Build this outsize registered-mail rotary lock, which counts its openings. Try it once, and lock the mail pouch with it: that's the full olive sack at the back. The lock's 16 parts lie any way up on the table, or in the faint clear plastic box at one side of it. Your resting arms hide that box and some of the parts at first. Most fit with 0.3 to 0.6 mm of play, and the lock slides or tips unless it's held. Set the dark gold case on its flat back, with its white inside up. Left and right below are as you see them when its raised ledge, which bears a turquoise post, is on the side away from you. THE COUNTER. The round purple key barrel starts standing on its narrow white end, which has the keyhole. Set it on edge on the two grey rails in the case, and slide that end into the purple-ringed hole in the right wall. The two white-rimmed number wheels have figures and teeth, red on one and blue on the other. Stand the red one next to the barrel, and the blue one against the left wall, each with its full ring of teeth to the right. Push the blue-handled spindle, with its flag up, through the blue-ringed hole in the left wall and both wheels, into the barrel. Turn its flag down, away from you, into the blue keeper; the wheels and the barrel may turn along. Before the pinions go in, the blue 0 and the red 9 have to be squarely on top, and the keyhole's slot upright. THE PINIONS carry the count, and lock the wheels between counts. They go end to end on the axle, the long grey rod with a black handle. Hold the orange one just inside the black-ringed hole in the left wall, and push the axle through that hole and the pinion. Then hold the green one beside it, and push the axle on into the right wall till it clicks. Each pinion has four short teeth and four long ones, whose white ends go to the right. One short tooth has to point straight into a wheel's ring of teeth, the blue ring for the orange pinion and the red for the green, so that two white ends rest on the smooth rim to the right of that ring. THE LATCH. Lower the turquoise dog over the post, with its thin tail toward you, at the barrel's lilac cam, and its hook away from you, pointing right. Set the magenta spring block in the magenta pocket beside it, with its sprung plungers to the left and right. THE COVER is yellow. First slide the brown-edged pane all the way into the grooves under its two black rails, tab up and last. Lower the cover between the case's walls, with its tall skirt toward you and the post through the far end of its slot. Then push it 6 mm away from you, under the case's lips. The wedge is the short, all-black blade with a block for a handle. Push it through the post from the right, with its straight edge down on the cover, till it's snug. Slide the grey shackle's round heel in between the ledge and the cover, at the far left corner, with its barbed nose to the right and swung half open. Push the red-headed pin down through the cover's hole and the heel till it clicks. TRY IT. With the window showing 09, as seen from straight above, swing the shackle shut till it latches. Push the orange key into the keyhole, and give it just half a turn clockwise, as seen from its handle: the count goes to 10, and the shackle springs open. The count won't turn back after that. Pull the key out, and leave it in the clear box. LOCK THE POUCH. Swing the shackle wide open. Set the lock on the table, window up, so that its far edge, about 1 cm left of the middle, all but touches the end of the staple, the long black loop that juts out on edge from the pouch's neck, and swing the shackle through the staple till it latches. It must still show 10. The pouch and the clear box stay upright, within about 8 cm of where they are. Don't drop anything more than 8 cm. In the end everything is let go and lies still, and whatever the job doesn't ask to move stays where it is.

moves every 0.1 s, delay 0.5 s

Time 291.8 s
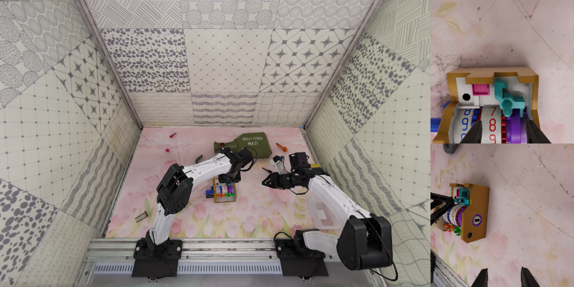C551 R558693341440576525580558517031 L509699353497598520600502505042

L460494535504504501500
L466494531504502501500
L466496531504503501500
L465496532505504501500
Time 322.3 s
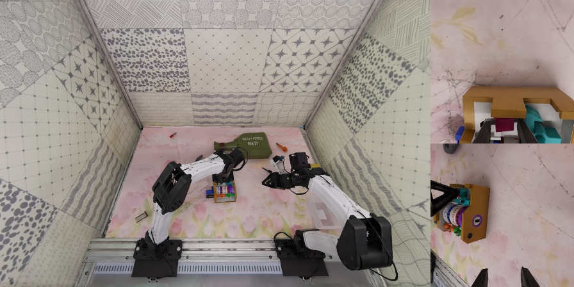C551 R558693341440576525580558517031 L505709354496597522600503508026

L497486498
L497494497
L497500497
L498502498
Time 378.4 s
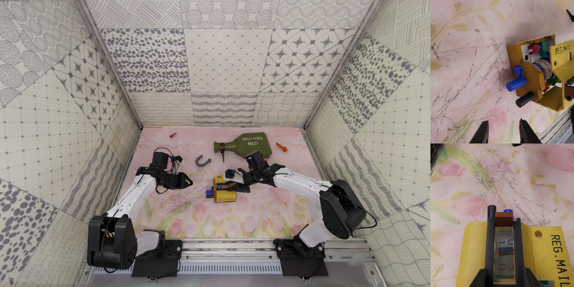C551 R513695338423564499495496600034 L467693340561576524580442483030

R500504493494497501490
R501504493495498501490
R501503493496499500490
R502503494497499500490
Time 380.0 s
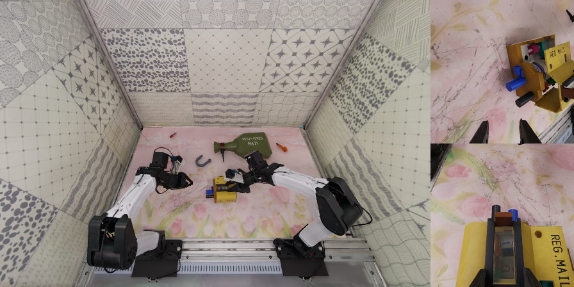C551 R513696337422562494493501600034 L467693340561576524580442483030

R501502505
R500503506
R499502506
R498501507
R498499508
R497498508
R496495508
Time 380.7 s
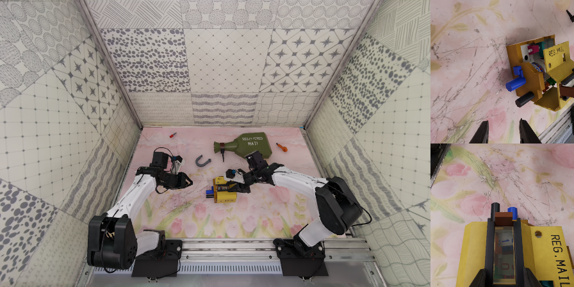C551 R513696337422563494493501600034 L467693340561576524580442483030

R496494507
R496493507502500502490
R496494506502500502490
R495495506502500502490
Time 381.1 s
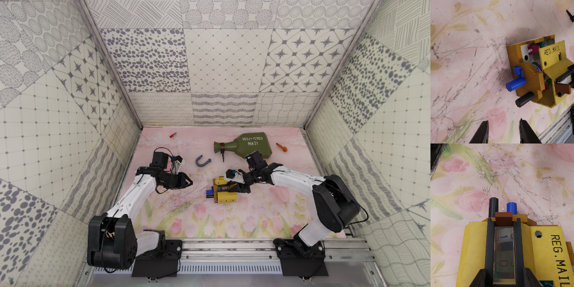C551 R514699338423564493493502600034 L467693340561576524580442483030

R495496506
R495497506502500502490
R496498506
R496499505
R496500505
R497499504
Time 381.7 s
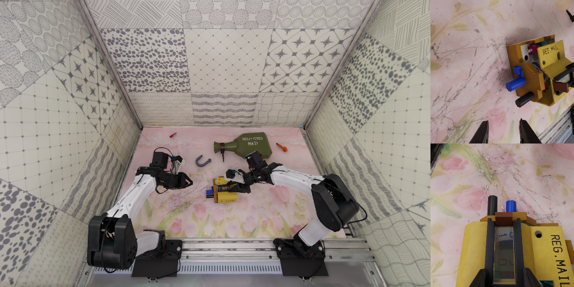C551 R514699338423564493493502600034 L467693340561576524580442483030

R497499503
R497499503
R497499503
R498500502
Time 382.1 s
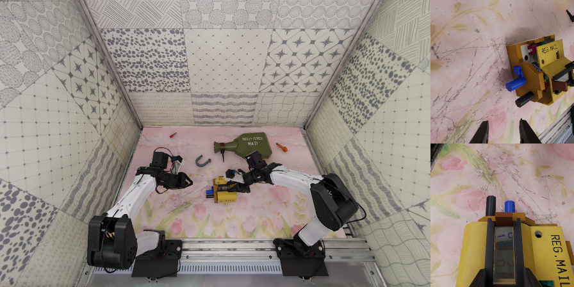C551 R513699339423564494493501600034 L467693340561576524580442483030

R498501502
R498501501
R499502500
R499503499
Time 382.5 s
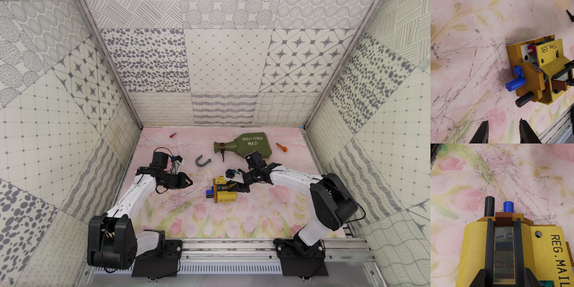C551 R513700339423563494493501600034 L467693340561576524580442483030

R500504499
R500505498
R499504498
R499505498
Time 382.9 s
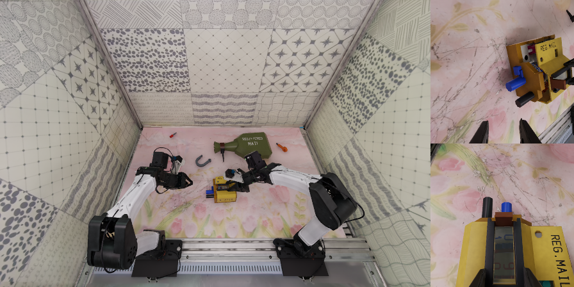C551 R513700340422563495493500600034 L467693340561576524580442483030

R500505498
R500506498
R499506498
R499506498
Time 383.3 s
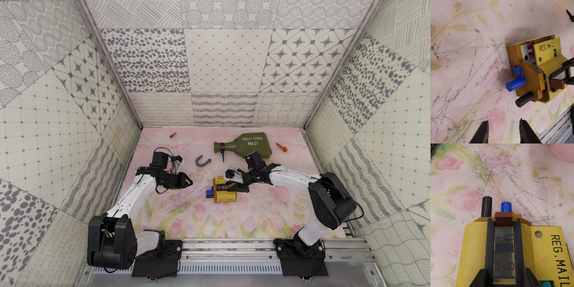C551 R513701340422563495493500600034 L467693340561576524580442483030

R499506497
R499506497
R499506497
R499506497
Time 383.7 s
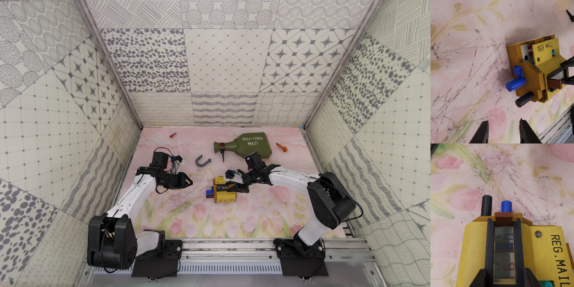C551 R513702340422563495493500600034 L467693340561576524580442483030

R499506498
R500505498
R500504498
R500503498
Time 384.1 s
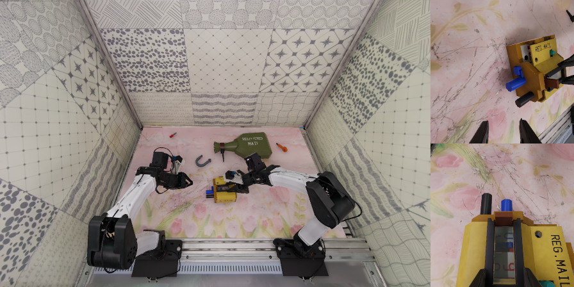C551 R513703340422562495493499600034 L467693340561576524580442483030

R500503498
R500503498
R500503498
R500502499
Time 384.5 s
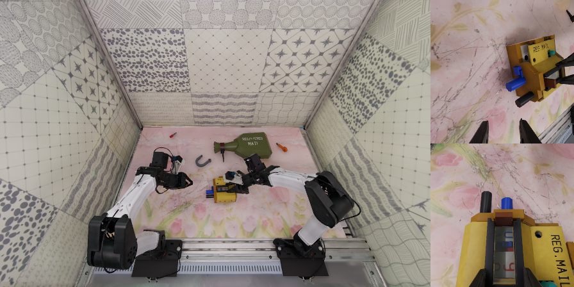C551 R513704340422562495493499600034 L467693340561576524580442483030

R500502499
R501502499
R501502499
R501502499
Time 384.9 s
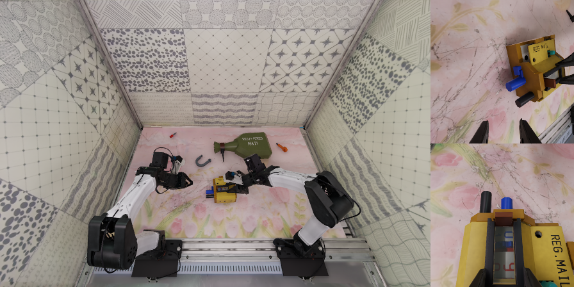C551 R513704340422562495493499600034 L467693340561576524580442483030

R501502499
R501502499
R501502499
hold
R501502499
R501502499
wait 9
R500500500500500500516
R500499501500500500516
R500499501500500500515
hold
hold
R499498501
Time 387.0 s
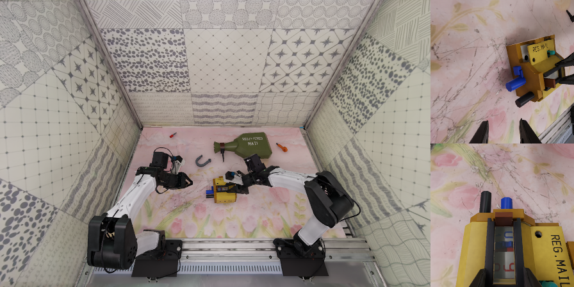C551 R513704340422562495494500600034 L467693340561576524580442483030

R499498501
R499499501
R499499501
hold
R504496501
R508493501
R518481502500501500500
R527470501500502499500
R538456510501508497500
R541445519504513496500
R542454523505514495483
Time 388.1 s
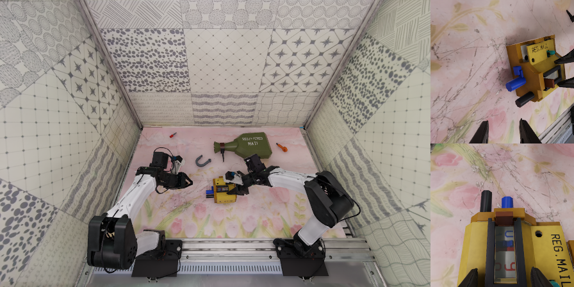C551 R513704339422562495494501600049 L467693340561576524580442483030

R544471522503514494483
R544486519501513493491
R531490513501509495500
R529488515503508496500
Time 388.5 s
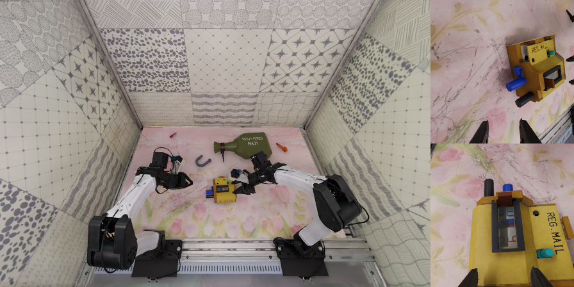C551 R523697341425566498501504600049 L467693340561576524580442483030

R531487519504508497500
R539488525505510496500
R529488521506507497500
R528493519505507497500
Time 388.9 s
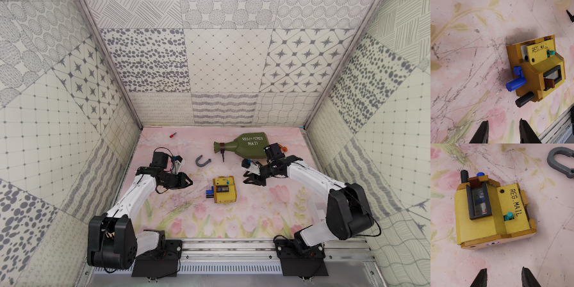C551 R536693347431572508517506598033 L467693340561576524580442483030

R531497520504507496500
R538500524503510495500
R529498522503507497500
R528500521503507496500
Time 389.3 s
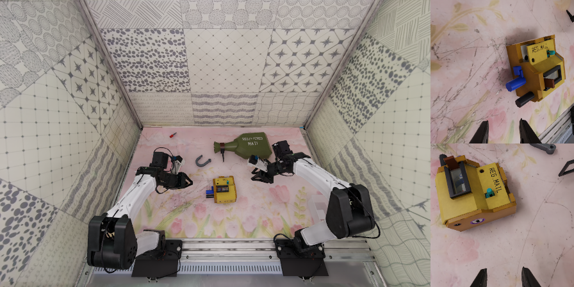C551 R547692352436576514527505596033 L467693340561576524580442483030

R530501522503507496500
R538505525503510495500
R530501521504507496500
R528504520504507496500
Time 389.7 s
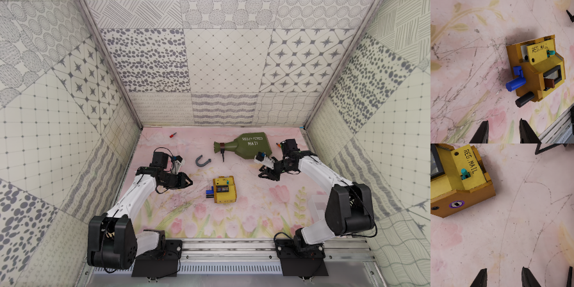C551 R557695357442579519536504593033 L467693340561576524580442483030

R529506523504507496500
R533510526504509495500
R528506524505508496500
R521506521506506496500
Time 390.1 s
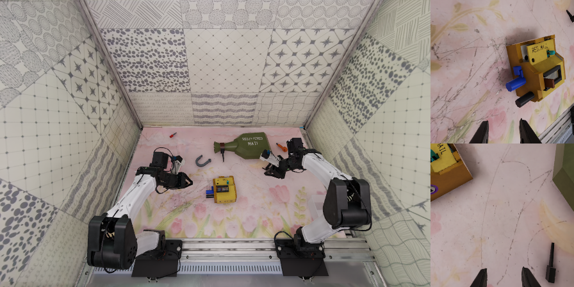C551 R566699361447582521545505589033 L467693340561576524580442483030

R515505520506505497500
R514508518505505497500
R513509516504505498500
R512507513504505498500
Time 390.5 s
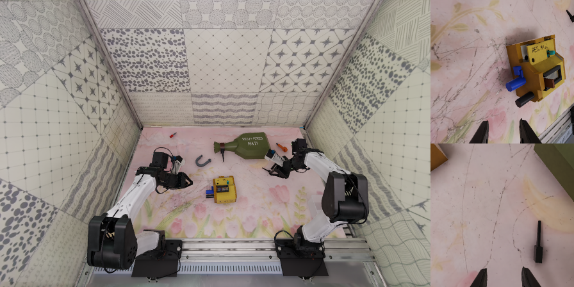C551 R574705364453585522552507585033 L467693340561576524580442483030

R511506511504505498500
R510506510504505499500
R509505510504505499500
R509505510503505499500
